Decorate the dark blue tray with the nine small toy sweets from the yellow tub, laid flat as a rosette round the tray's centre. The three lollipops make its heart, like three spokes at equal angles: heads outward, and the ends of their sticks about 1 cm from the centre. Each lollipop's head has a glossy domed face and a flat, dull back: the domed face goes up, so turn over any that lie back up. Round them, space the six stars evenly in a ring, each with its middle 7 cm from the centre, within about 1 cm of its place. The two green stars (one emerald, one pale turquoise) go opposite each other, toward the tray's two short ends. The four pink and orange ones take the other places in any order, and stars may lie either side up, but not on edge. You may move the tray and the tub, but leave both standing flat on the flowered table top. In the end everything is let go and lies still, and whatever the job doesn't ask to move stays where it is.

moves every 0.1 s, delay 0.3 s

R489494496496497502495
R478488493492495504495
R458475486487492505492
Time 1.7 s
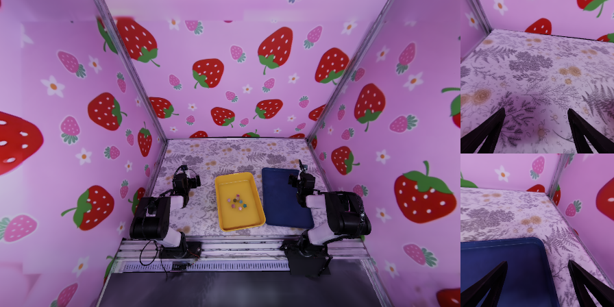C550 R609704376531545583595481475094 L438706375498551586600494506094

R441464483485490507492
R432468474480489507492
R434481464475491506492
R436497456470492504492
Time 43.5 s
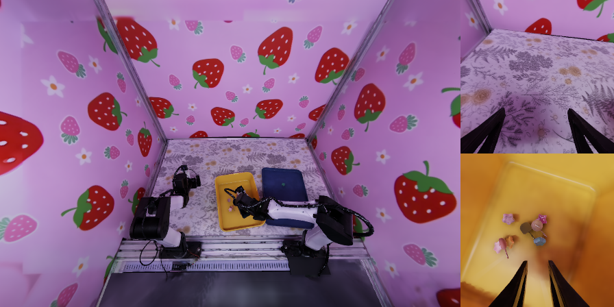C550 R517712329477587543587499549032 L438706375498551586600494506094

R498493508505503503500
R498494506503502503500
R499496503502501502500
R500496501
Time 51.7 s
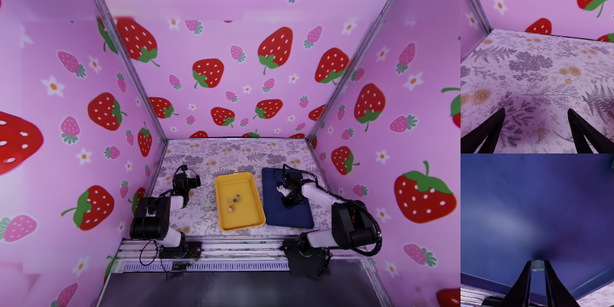C550 R581717331499600500590501544020 L438706375498551586600494506094

hold
hold
hold
R500504500
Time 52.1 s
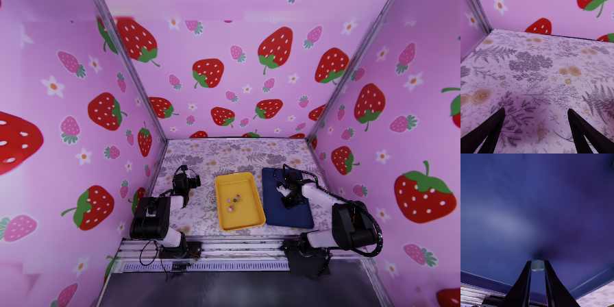C550 R581717330499600500590501544020 L438706375498551586600494506094

R500508500
R500507501
R500505504
R499503506
R499503505
R500503504
R500503504
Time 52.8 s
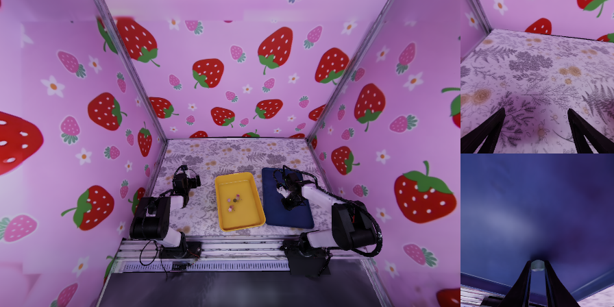C550 R581718329499600499590501544020 L438706375498551586600494506094

R500503503500501501514
R500502502500501500512
R500501501500501500507
hold
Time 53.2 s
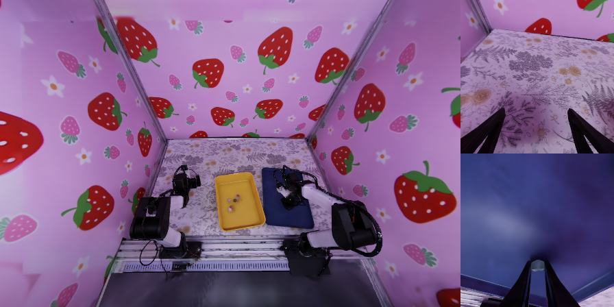C550 R581718330499600501590500544023 L438706375498551586600494506094

hold
hold
R500491500
R500481500
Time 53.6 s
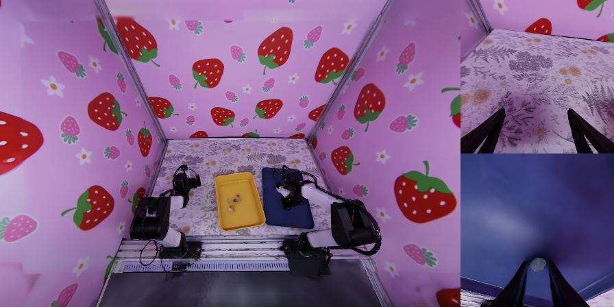C550 R581719330499600501590500544032 L438706375498551586600494506094

R499456500502497501500
R497432502506494503500
R480424502509489505500
R464430496508485506500
R443457489505482507500
R431478488505482508500
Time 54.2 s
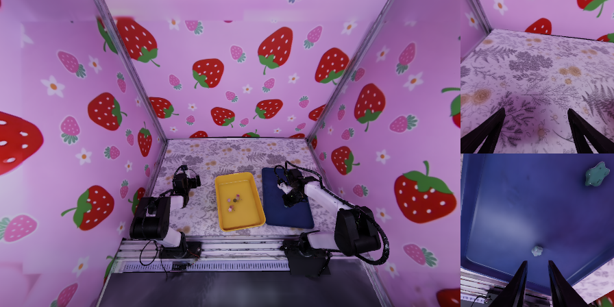C550 R580706333498600506589499546032 L438706375498551586600494506094

R425490491507484511500
R421492499510485513500
R417493508512486516500
R414494512513486517500
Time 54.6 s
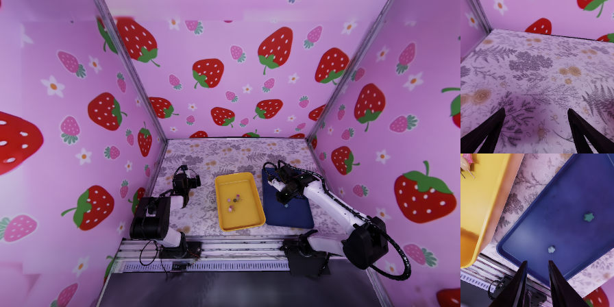C550 R563694331491599513576498565032 L438706375498551586600494506094

R411496515513486519500
R409496517513485520500
R409503520512485521500
R410509521511486521500
